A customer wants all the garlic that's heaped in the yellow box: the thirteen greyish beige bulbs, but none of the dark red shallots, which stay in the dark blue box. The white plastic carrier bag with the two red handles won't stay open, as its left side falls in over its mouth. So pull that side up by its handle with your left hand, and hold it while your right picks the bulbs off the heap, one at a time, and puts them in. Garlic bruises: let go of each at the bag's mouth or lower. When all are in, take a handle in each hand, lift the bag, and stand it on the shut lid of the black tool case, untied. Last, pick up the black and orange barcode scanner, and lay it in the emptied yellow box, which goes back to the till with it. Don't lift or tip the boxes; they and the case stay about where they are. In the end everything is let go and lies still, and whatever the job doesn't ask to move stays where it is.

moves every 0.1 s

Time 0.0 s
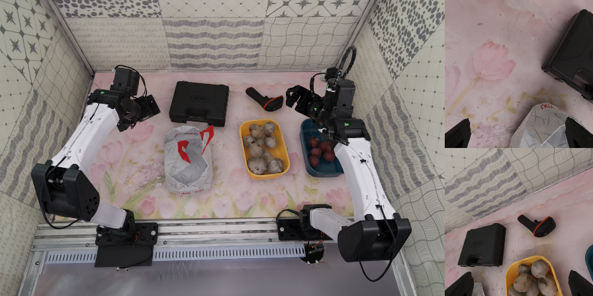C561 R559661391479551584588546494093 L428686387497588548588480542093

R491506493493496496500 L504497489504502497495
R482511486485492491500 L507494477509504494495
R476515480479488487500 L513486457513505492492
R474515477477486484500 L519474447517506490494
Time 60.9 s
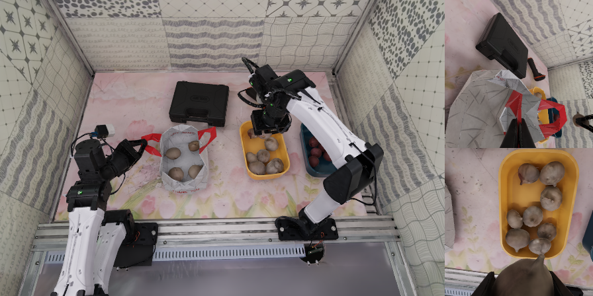C561 R531679367495599515598502517051 L437679357546537581556417506004

R500495499
hold
hold
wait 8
R486500496502501501500
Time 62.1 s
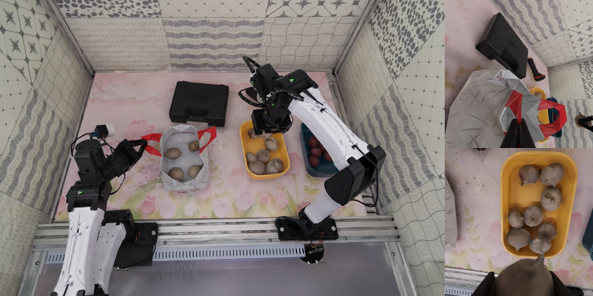C561 R531677366494599516598503517051 L437679357546537581556417506004

R471499492504502503500
R449496485505503505500
R436495484507506506500
R430493485508508507500
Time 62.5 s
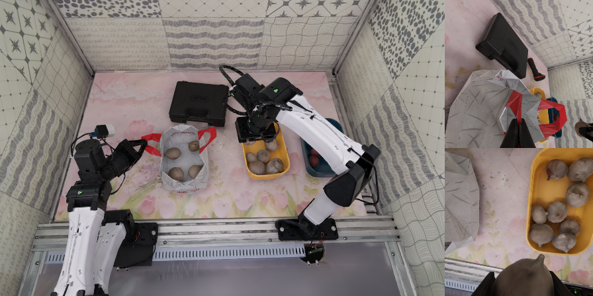C561 R515676358489598518598507520051 L437679357546537581556417506004

R428493490509511507500
R428493491509512507500
R428493492509512507500
R428494492510512507500
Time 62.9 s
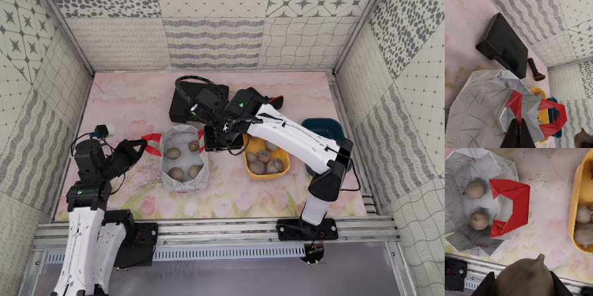C561 R491674351483595524598513517051 L437679357546537581556417506004

R428495492510512507500
R431507502509511505500
R434518511508510504500
R454538530506509501500
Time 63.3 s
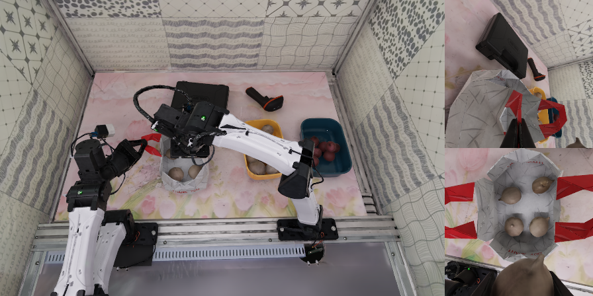C561 R471675348478593530597519513051 L437679357546537581556417506004

R468550543505507500500
R480556551505505500500
R485559558505503501500
R485554552505501501500
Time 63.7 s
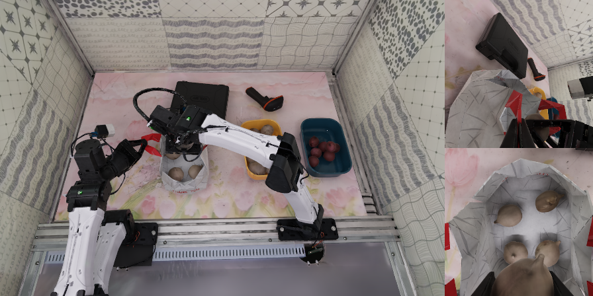C561 R464694362482593533598517506051 L437679357546537581556417506004

R483547542504499501500
R483533529503498502500
R486525519503497502500
R490518512502497501500
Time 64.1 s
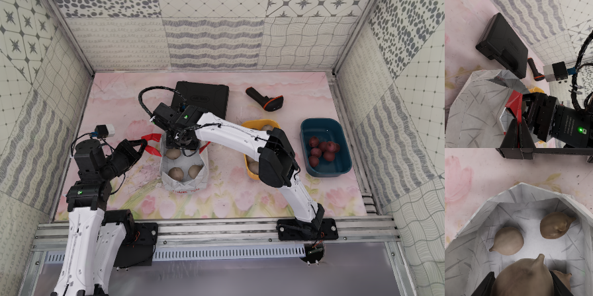C561 R461702370480592534598519506051 L437679357546537581556417506004

R494515509
R495514507501499499514
R497513506501499499512
R498514505500499498507
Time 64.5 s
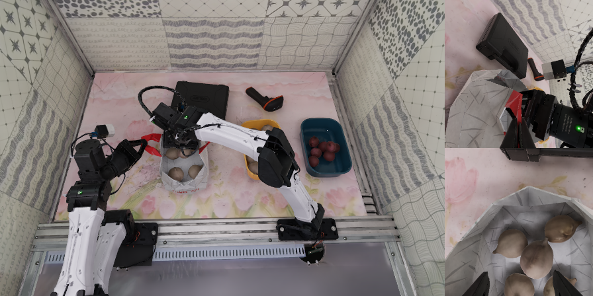C561 R460703371478591535598520508063 L437679357546537581556417506004

R499514504
R500514503
R500512503
R501496492
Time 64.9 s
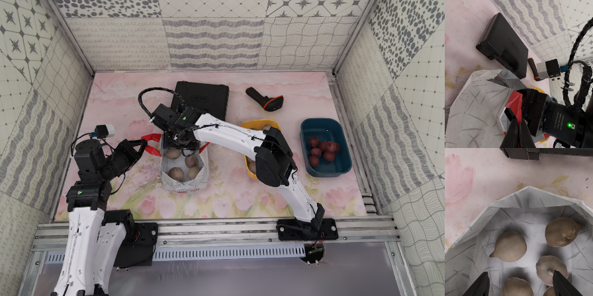C561 R460706372480592535598519508063 L437679357546537581556417506004

R503480482
R507457465
R510434450
R515412443503501503500
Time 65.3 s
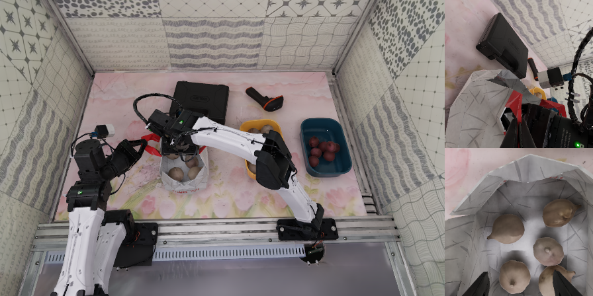C561 R460701362483593531598515510063 L437679357546537581556417506004

R523398444504503505500
R551411466504504503500
R575433488503505500500
R593464512500508497500
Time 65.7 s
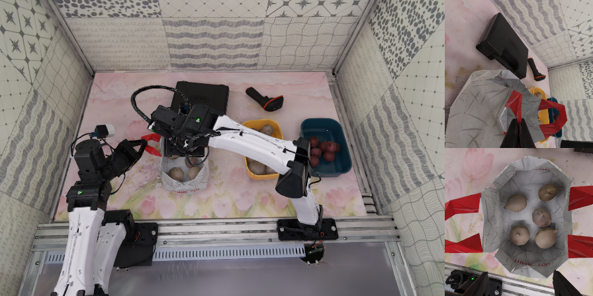C561 R471677352477591533597520510063 L437679357546537581556417506004

R596482529499510496500
R588497537498510497500
R578506535497508498500
R569515534497506499495
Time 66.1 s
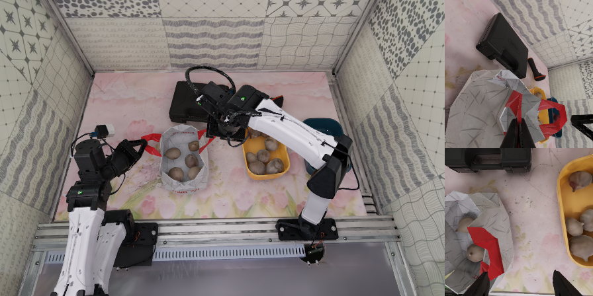C561 R502679366490594532599513494062 L437679357546537581556417506004

R563519534498506501495
R558525536499505502500
R555528537499505502500
R552529539500505502500
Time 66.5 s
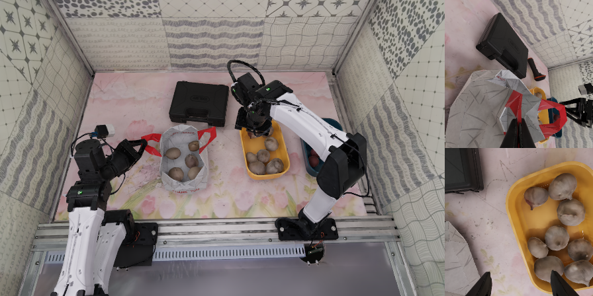C561 R524691379496596526598509481058 L437679357546537581556417506004

R551529541501505502500
R541525535500505501500
R532524530499505500500
R519517520498505500500
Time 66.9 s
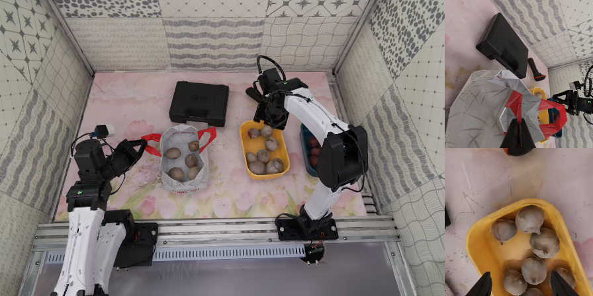C561 R540701391500597525595508470058 L437679357546537581556417506004

R511511512497506500500
R504503505499504500500
R501497503
R499491502
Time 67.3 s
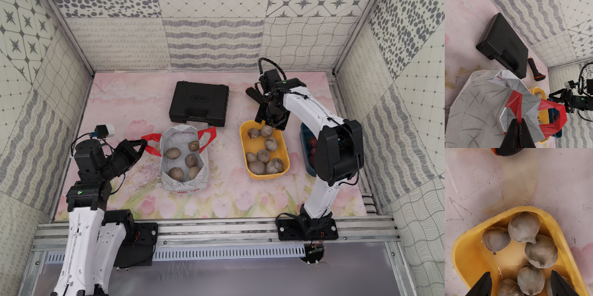C561 R542705392502598521595505468058 L437679357546537581556417506004

R499491502
R499491502
R499491502
R499491502
R499492501
R500494500
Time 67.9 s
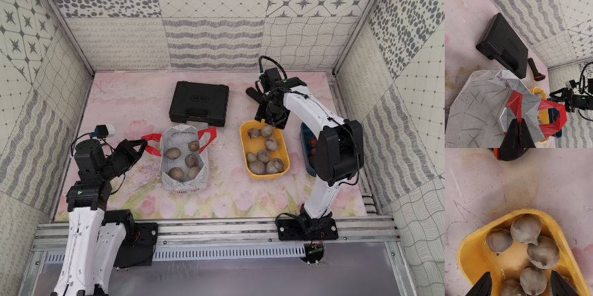C561 R542704393501597523594507467058 L437679357546537581556417506004

R500496499
R501496499
R500497499
R500496499
R500497499
R501497500
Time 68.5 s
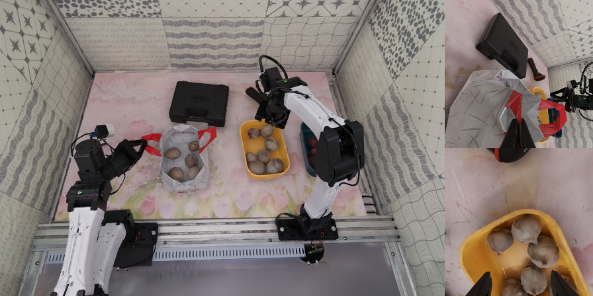C561 R542703393501597523594507467058 L437679357546537581556417506004

hold
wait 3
R501514503500502500500
R503526506501504499500
R504539507501506499500
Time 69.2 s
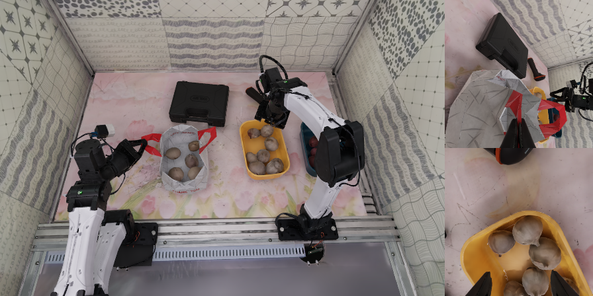C561 R542705394501597525593508465058 L437679357546537581556417506004

R506548508500508498500
R507550511501508498500
R507551514501509498500
R507545511501508498500
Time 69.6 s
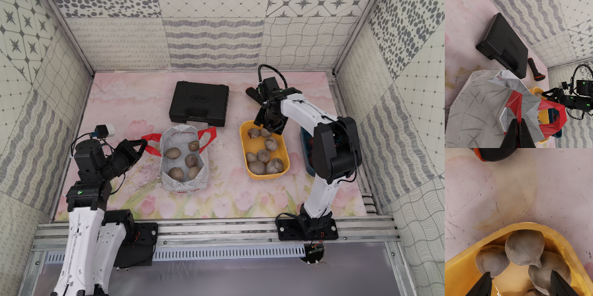C561 R543716396503597525591508459058 L437679357546537581556417506004

R506537510501507498500
R505529507501505498500
R505524504500503498500
R505523501498502498500
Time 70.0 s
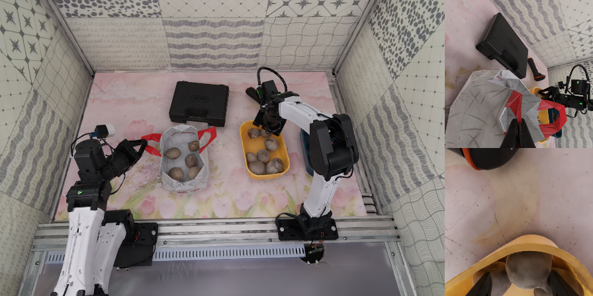C561 R543720399503596529589510456058 L437679357546537581556417506004

R505522498497502498500
R505521497497501498500
R505521496496501497500
R505520495496501497495
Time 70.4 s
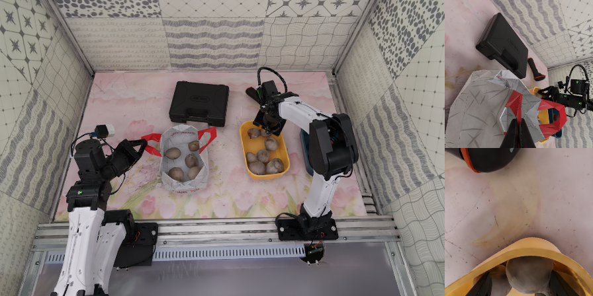C561 R543720399503596529589510456058 L437679357546537581556417506004

R505520495496501498495
R504520496496501498491
R502518496497501499491
R500513497498500500491
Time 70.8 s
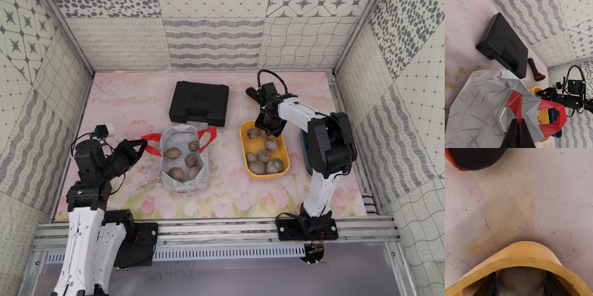C561 R545723399506596527589507455048 L437679357546537581556417506004

R500509497498500500491
R500508497498500500495
R499508497498500500495
R499498494498500500495
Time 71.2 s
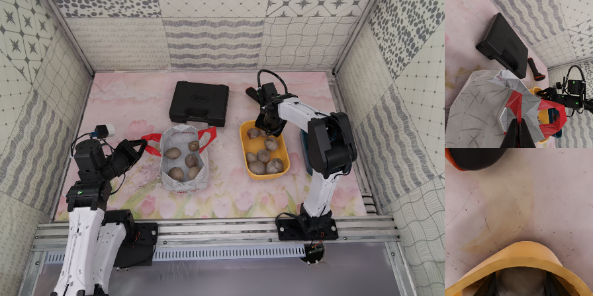C561 R545723399506596527589507455048 L437679357546537581556417506004

R499487491498500500506
R497464484497494500500
R496442478497487500500
R490423468497480500500
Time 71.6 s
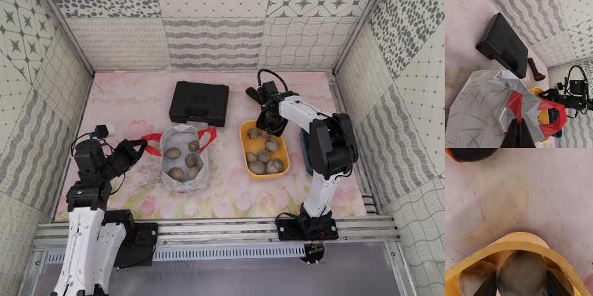C561 R545718395506597523591504458048 L437679357546537581556417506004

R484412463498475500500
R478417453497472500500
R477428443495470499500
R478437435492470499500
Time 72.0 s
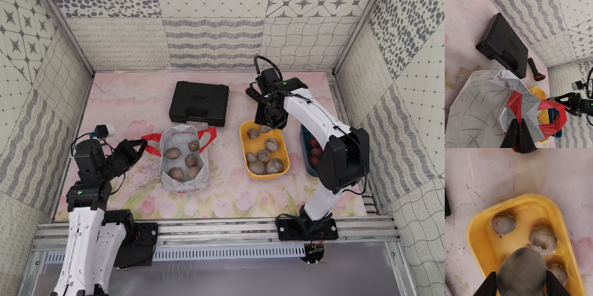C561 R538696386500597524598504482048 L437679357546537581556417506004

R479439432492471499500
R483445441493471499500
R487452448494472499500
R496467463495480500500
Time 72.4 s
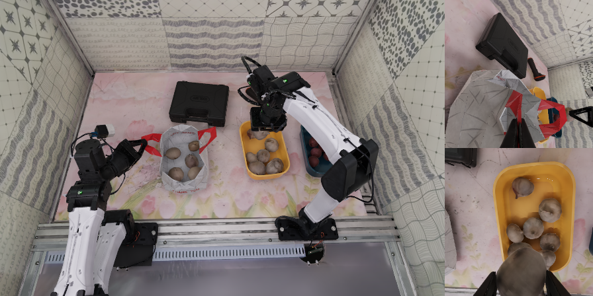C561 R531683372496598518600502509048 L437679357546537581556417506004

R501478474497487500500
R503484482499493501500
R502484487500495502500
R501483489501496503500
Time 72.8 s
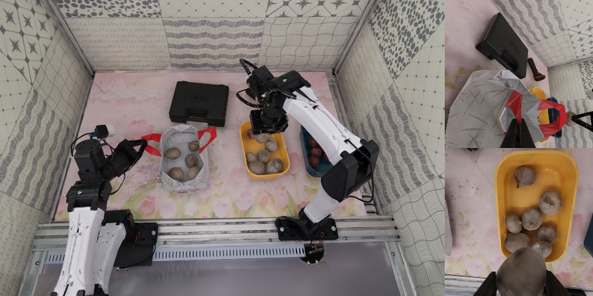C561 R531682369498599514599500515048 L437679357546537581556417506004

R500483490502496503500
R500484492502497503500
R500488495502498502500
R499495497
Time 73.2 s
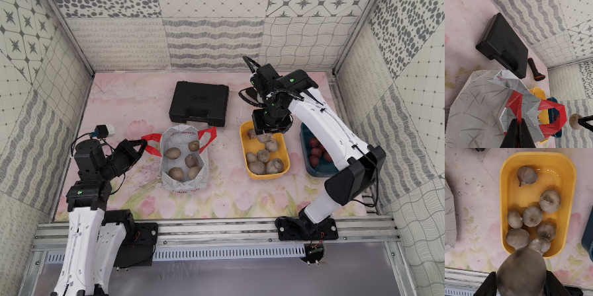C561 R532677367495599516598502517048 L437679357546537581556417506004

hold
R499503501
R500503502
R500503502
R500503502
R500503502
R500503501
R500503501
R500503500
R500503500
R500503500
R500503500
R500502500
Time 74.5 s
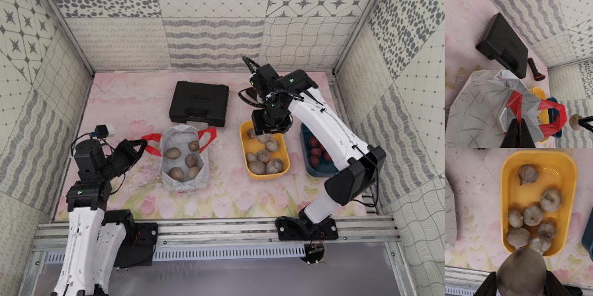C561 R531677366495599515598502518048 L437679357546537581556417506004

hold
hold
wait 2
R486499496503502499500
R472497492506504498500
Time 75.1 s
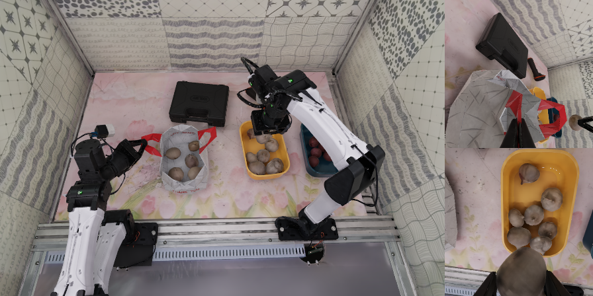C561 R529678365495599515598502518048 L437679357546537581556417506004

R449495486509505497500
R436492485511508496500
R429487488515511497500
R429485489517514499500
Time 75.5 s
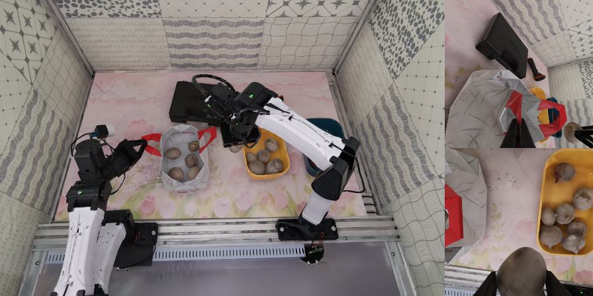C561 R505678357497597523598498520048 L437679357546537581556417506004

R434485489519516502500
R436484489520516505500
R436487491521517509500
R433489493521516512500
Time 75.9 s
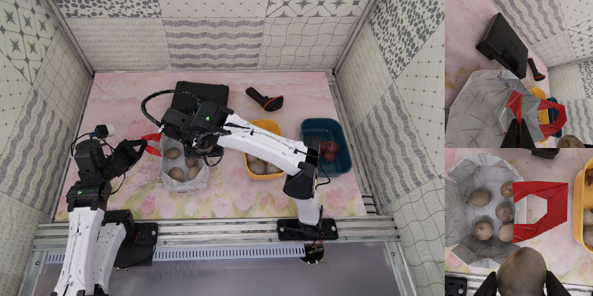C561 R483676349495593536599501513048 L437679357546537581556417506004

R444511506515513507500
R452530519509511501500
R474550534503508491500
R489560543500506485500
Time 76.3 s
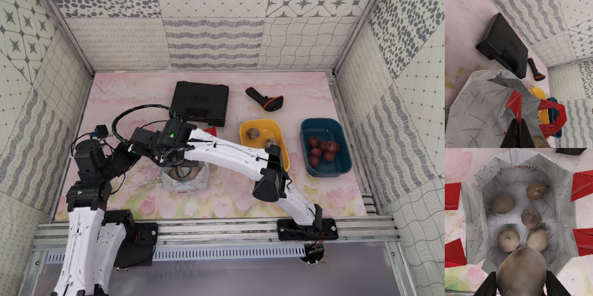C561 R464689350498591542600500505048 L437679357546537581556417506004

R504552540500504486500
R507538534500501490500
R505520522502499496500
R500513516503498499500
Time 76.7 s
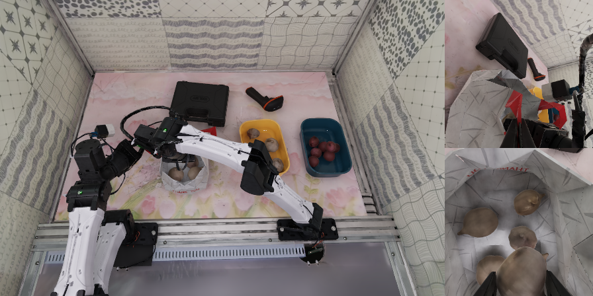C561 R466704360510592539599489501048 L437679357546537581556417506004

R499510511503498500500
R498501510504498501500
R498495509504499502514
R499491507504499502514
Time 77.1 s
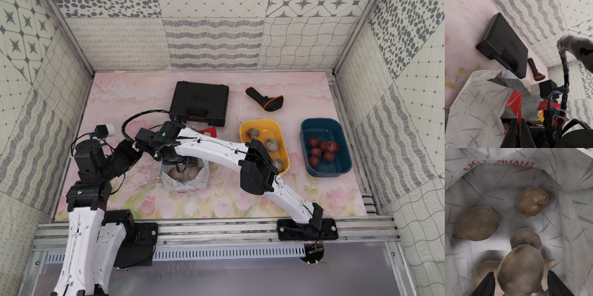C561 R465709360510592539599489503056 L437679357546537581556417506004

R501490507503500501509
R503490506503500500500
R503489506503500500500
R503489506503500500500
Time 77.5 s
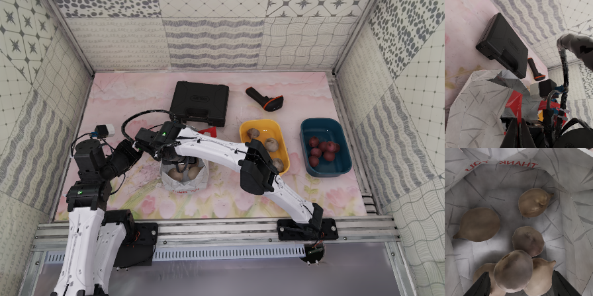C561 R465709361509592539599489503061 L437679357546537581556417506004

R502476499503500500500
R502463491
R501445479505500507500
R503441467507500511500
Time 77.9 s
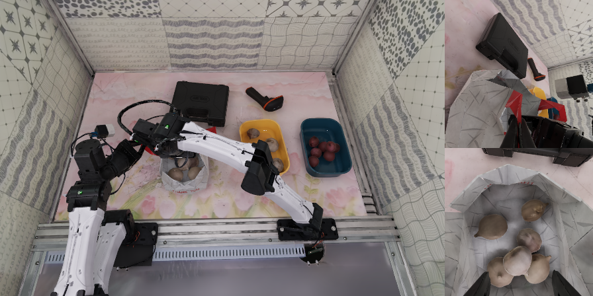C561 R464696360503590543600495502061 L437679357546537581556417506004

R514439462506500511500
R519428466507501514500
R540442490505503507500
R559463509502503498500
